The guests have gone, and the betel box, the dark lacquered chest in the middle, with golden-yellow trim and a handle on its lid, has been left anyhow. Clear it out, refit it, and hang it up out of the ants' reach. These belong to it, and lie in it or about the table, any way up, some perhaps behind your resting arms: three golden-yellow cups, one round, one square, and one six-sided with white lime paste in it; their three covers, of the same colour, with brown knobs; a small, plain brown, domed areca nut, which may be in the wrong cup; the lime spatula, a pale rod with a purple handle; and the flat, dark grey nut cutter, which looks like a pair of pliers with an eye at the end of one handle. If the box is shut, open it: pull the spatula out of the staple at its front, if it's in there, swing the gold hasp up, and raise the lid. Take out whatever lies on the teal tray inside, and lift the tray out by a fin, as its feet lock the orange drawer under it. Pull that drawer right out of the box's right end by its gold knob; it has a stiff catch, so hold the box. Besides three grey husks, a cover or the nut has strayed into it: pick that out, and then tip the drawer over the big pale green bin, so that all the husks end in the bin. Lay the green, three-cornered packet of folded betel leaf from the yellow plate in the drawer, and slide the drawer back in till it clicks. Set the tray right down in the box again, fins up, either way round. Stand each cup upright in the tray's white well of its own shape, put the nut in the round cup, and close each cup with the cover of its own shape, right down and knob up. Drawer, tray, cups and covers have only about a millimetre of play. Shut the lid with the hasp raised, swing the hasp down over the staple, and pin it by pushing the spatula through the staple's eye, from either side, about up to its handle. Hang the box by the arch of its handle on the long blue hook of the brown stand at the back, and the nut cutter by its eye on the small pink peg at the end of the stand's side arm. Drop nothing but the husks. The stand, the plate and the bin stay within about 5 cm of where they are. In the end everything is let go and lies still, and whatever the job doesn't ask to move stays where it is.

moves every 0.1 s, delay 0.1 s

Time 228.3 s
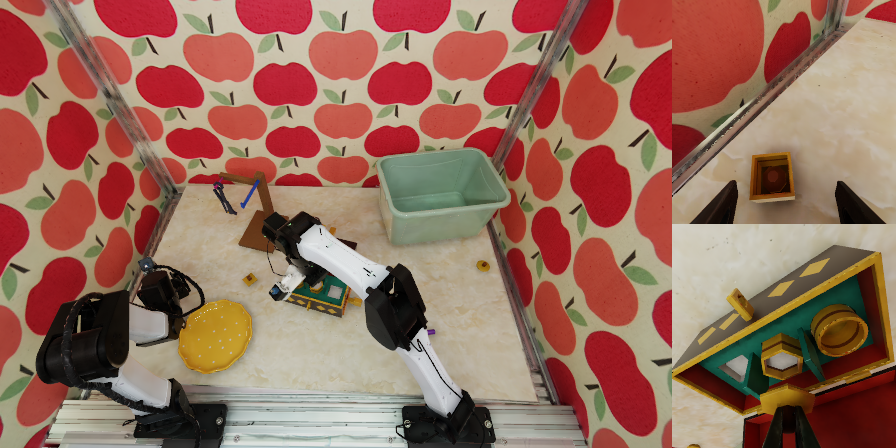C553 R484694355512597519432494574010 L371709360446547570581505559067

L487487507509494501500
L489485506509495501500
L490482507509495502500
L492481507509496502500
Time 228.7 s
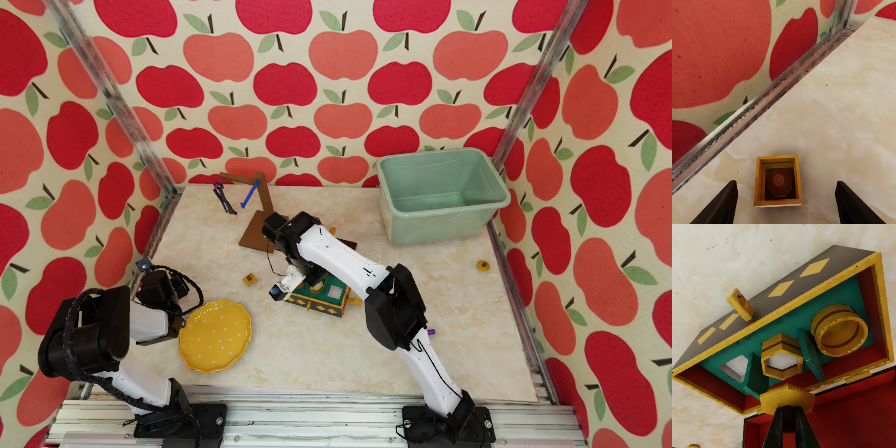C553 R484694355512597519432494574010 L370710360445548568579503561067

L492481508509496503500
L492482507508496503500
L493483506508497503500
L495487504506498502500
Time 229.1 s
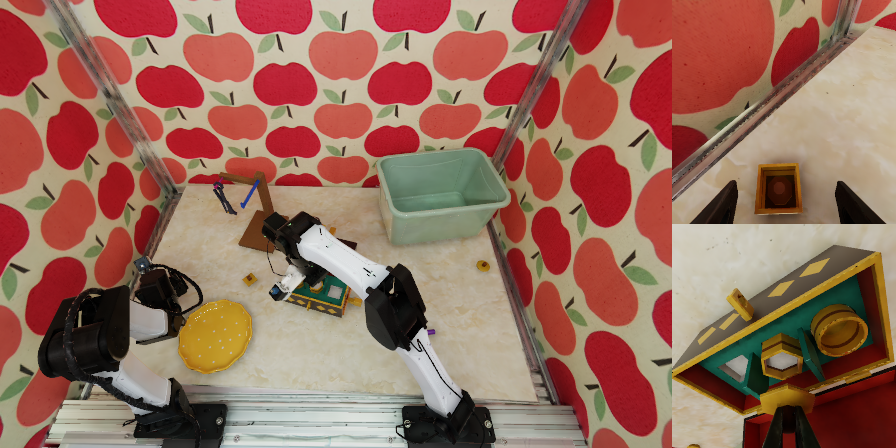C553 R484694355512597519432494574010 L369708361443545569578502563067

L497493502504498501500
L498497500
hold
hold
